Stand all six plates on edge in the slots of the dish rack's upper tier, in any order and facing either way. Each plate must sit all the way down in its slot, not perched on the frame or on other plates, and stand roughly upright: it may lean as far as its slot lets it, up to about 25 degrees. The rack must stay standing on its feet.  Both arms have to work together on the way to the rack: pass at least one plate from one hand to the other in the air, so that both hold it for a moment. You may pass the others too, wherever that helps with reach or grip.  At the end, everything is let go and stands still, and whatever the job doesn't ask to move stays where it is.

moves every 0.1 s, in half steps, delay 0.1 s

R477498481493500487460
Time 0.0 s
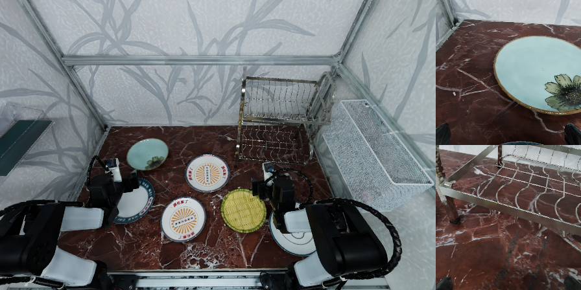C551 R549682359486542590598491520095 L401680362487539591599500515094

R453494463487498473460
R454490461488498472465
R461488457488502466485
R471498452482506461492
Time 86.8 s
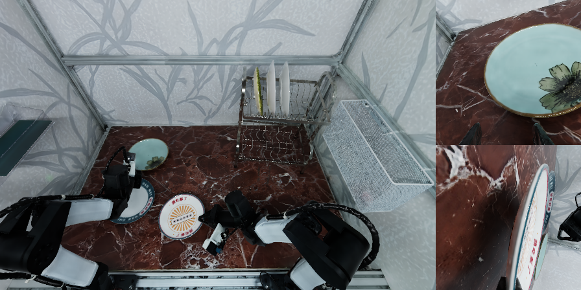C551 R483684315415550517452414513005 L408680367480545587594533505041

R507406513493514519496 L513506510488502524500
R513392521493518527496 L514506508485504527500
R523386528489524531496 L513508510485504530500
R522394529492522531496 L511508508485502527500
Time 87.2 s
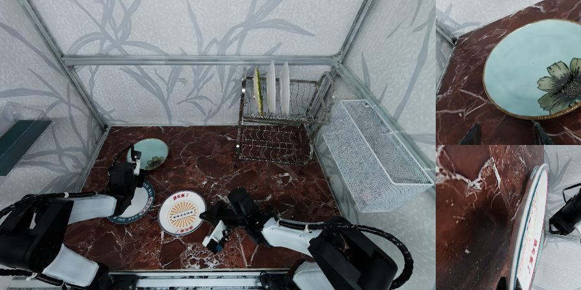C551 R486675316414547521458413525005 L410679369477546586590543501041

R526392525492520534496 L513510507485502527500
R532392522489520534496 L511510505484502529500
R530402518491518533496 L511508505486502526500
R534394516492518534496 L513508507485504527500
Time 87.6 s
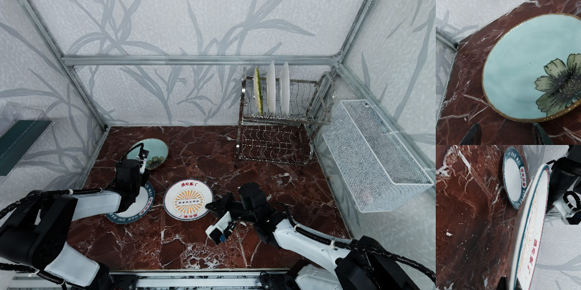C551 R491665320414541529470412536005 L413679370474548584585552497041

R537394514491518536496 L513508507485504530500
R536402512491516533496 L511508505485502527500
R540396513492518534496 L511508505486502529500
R543392513492518534496 L511508505485502530500
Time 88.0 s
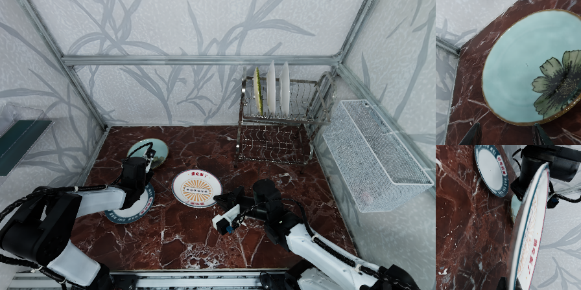C551 R498656322414535537486413548005 L415679371471548583579561491041

R537394514496516533496 L510508504485502527500
R540384513499518535496 L513506504486502529500
R541376515499518535496 L513506504485502530500
R538382512502516532496 L511508503485502527500
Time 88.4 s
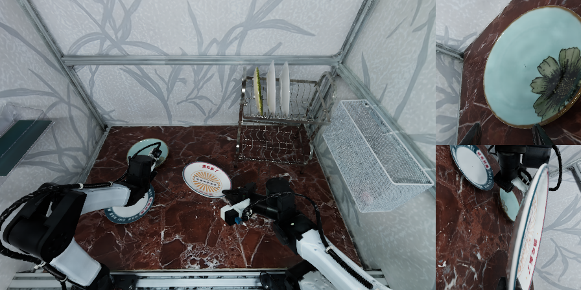C551 R506648325416529546504419559005 L418679373467548581570571486041

R543376511503518534496 L511508503485502527500
R545376508501520534496 L510508501485502530500
R543388505503516531496 L510510501486502529500
R547382506503518531496 L514512500485502530500
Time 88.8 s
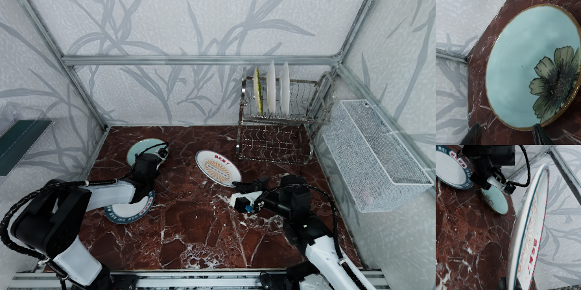C551 R514638328420523556523426563005 L420679374464548580561577481041

R550382503502520532496 L516514501484502531500
R544390501503518528496 L513510501485500527500
R547384498505520530496 L514514500485500530500
R551382496503520531496 L516516498484500531500
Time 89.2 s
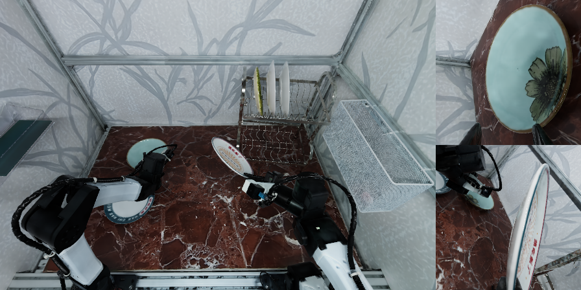C551 R521631330425519563538434565005 L423680375461548579552582476041

R545392496505518527496 L514518497484500529500
R547388495506520528496 L514518494482500530500
R549386492505520530496 L514518494481498531500
R541396489507518524496 L510516493484498529500
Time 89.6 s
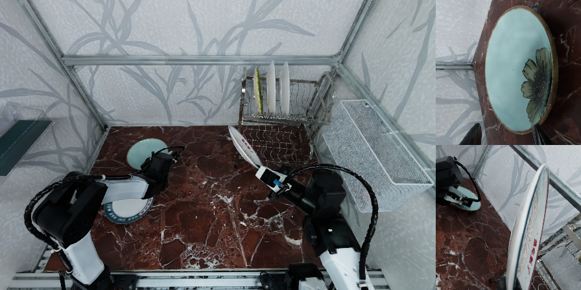C551 R530621332433516572556447564005 L427682375456548576541586470041

R549390489507522524496 L511518491482498530500
R549390486505522527496 L508520486479496533500
R541400487507518521496 L505516489482496527500
R548398488507522524496 L500514489488496521500
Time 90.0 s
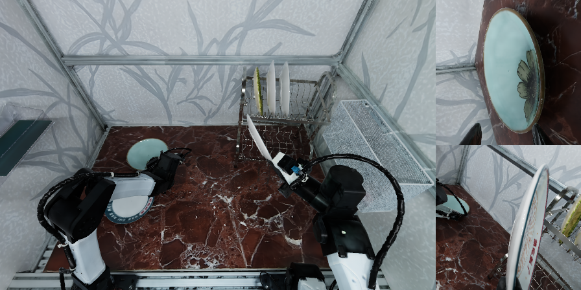C551 R540612333442513581571459558005 L430684376452548574532588464041

R549398486506524525496 L493510487490496516500
R539408485509518520496 L490508490493496513500
R548402488507522521496 L493508490493496510500
R548404488503522523496 L494508492493496510500
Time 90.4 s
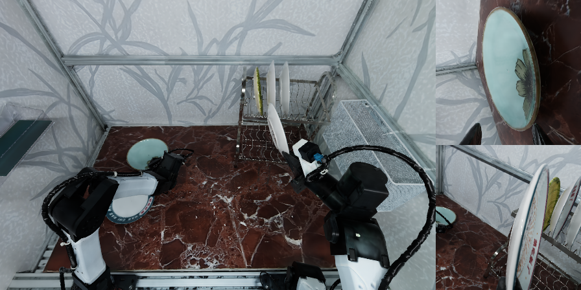C551 R547605333451511586582472550005 L429684375450547573529588463041

R538412487506518520496 L496508493494498509500
R532412487507518518496 L499504496
R527424487506516517496
R528422488506516517496
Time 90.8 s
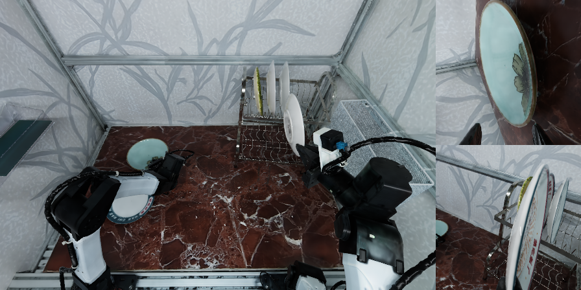C551 R553598333459512591590486542005 L429685374448547571526588461041

R525424488510514510496
R520428488511514508496
R515432490511512505496
R513434490513512504496
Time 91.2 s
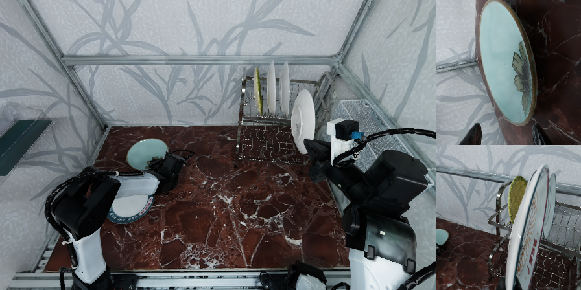C551 R557594334464514592593497536005 L429685374448547571526588461041

R515434490514512503496
R513432487516512501496
R513430487517512500496
R514430488517512500496
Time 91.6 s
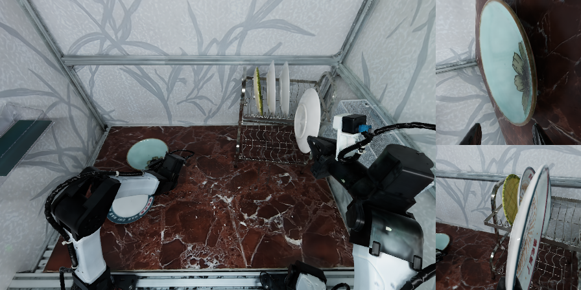C551 R559592334468516593595504532005 L429685374448547571526588460041

R511436488518510495496
R508440489520508494496
R504444487521506493496
R501442487522504491496
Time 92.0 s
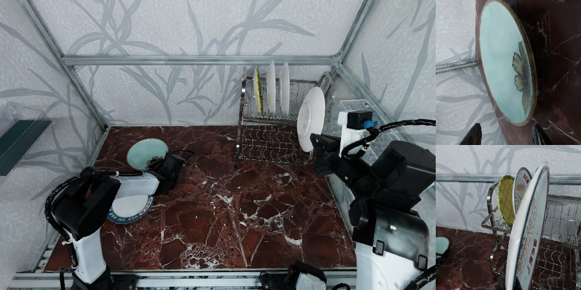C551 R560591334470517594595508529005 L429685374448547571526588460041

R501442487524504490496
R501440487524502487496
R498444487522502488496
R500450489521500490496
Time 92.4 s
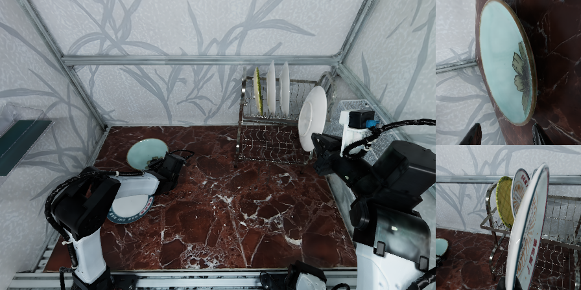C551 R561588334472515595596507528005 L429685374448547571526588460041

R498464493517500491496
R501478499511500494496
R499490501507498496496
R499498504
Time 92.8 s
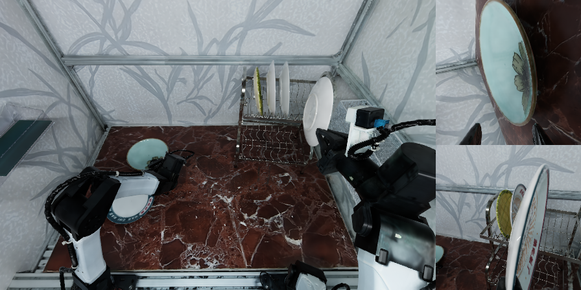C551 R561584332473509596596502527005 L429685374448547571526588460041

hold
R500506503
R500508503
R500510503
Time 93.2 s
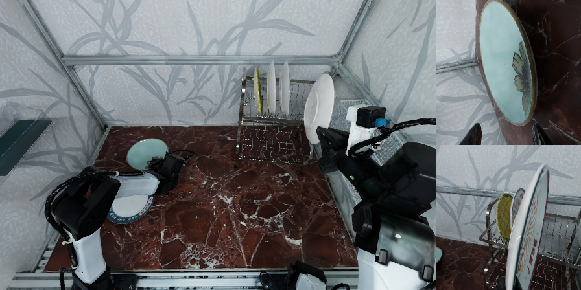C551 R560583332472507596596500528005 L429685374448547571526588461041

R500510503
R503510503
R503508503
R503508503
R500508503
R500508503
R500508503
R501506501
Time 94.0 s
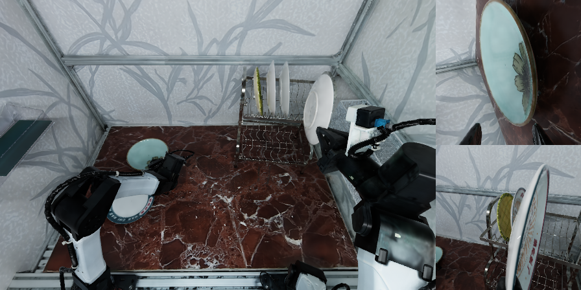C551 R560583333472508596596500528005 L429685374448547571526588461041

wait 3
R509502528496500501496
R517504558493500502496
R520500572494498500496
R521494584496498499496 L503522508501500499500
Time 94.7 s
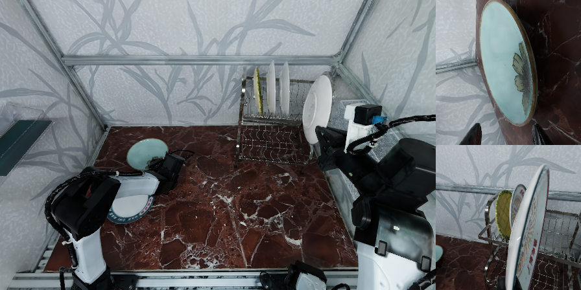C551 R562587339471513595596504529005 L429685374448547571526588461041

R520480580501498496496 L506546514503500497500
R512462565508498494496 L507560518503498497500
R508446564514496491496 L500552520
R505446569514496491496 L498532523506498497500
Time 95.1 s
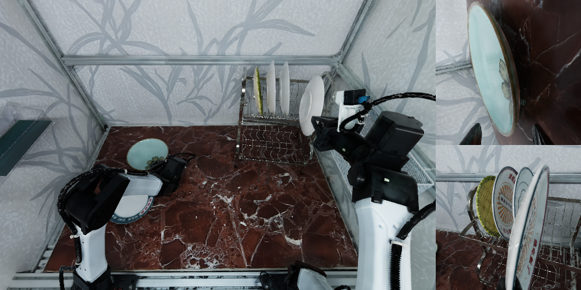C551 R567591354471520594596508528005 L429694375447548570525588459041

R505454569511496494496 L495512526508498494500
R503464575507496496496 L488504530507500496500
R501468576504498496496 L482506530
R497464572504498496496 L474506530
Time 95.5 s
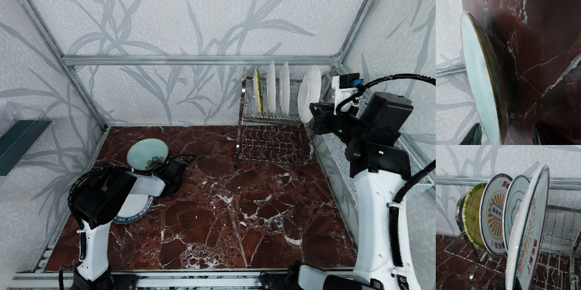C551 R569591366470522593595508529005 L430695377449546572526589462041

R496472574501500496496 L472508529
R497480569499500496496 L475506526
R497488564494500497496 L478508523
R498492540 L482508519
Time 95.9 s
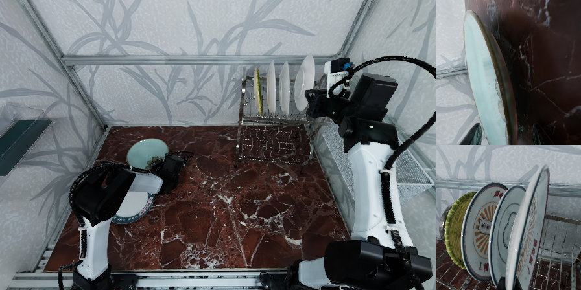C551 R569590381469524592595508530005 L428695382449546573527589463041

R498500528494500500496 L483506514
R496502518494500500496 L485506513
R493496519 L483504512
R493496519497500500496 L483504512
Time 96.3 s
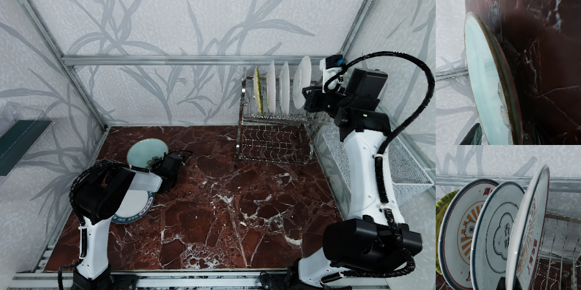C551 R570594386470528591595510528005 L427695383449546573527589462041

R492494514 L485504510
R493490513499498499496 L485504510
R493488510 L486502509
R492486509499498499496 L485502510
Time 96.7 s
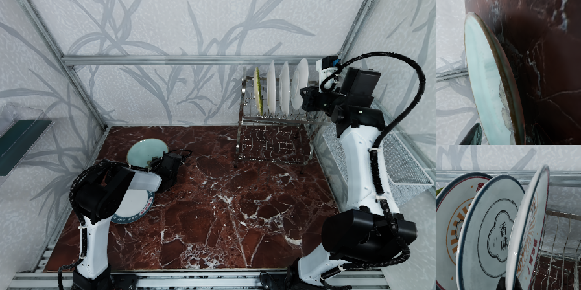C551 R570597390470531590596511528005 L426695384449546573527589462041

R492488509 L485502510
R490486507 L485502510
R490484502 L487502507
R491482497 L487502507
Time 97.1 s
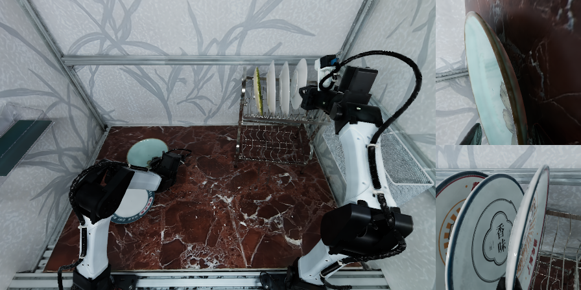C551 R570598392471533590596511527005 L426695384449546573527589462041

R490478496 L489502506
R490476496 L489502506
R491478494 L493502502
R494488497
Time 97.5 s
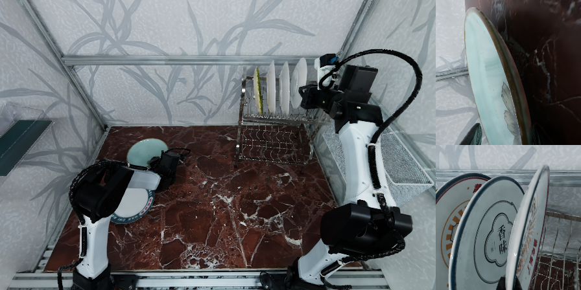C551 R570596392470532590595510528005 L424695385449546572527589462041

R497498497
hold
hold
hold
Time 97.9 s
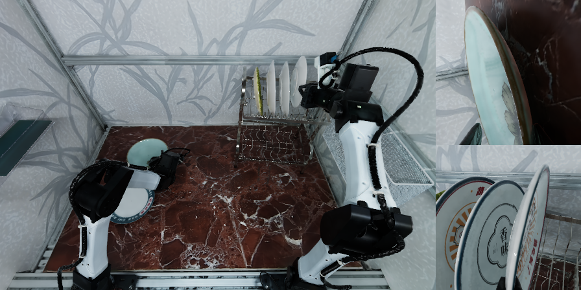C551 R569596391470532590595510528005 L424695385449546572527589462041

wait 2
R497502494
R498506490499498501496
R497512486500496503496
R497514483
R498516484
R500500486506498500496
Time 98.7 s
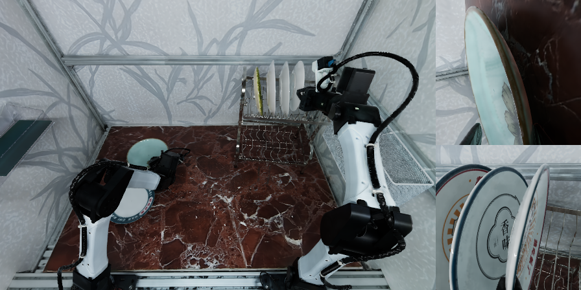C551 R569602391468536588595513529005 L424695385449546572527589462041

R501486484510498498496
R501482484513498498496
R500482486513498498496
R500484486513498498496
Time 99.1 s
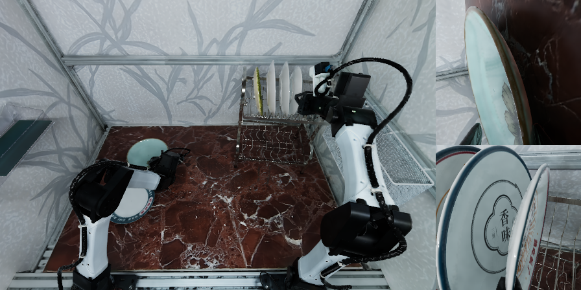C551 R568604391468537587595514529005 L424695385449546572527589462041

R501486490513498498496
R503488489513498498496
R500490489511498500496
R500494489508498500496
